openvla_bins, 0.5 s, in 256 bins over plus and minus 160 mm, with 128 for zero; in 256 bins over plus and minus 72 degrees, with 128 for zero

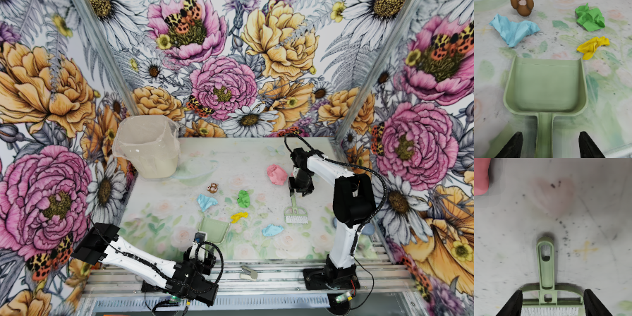R 282 170 940, 0 71 71, 100 3 -2, 53. L -120 347 772, 22 -23 95, 97 16 -19, 52. Camera 884, 0 -64 -77

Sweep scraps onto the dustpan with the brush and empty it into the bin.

128 128 128 128 128 128 142 128 128 128 128 128 128 140
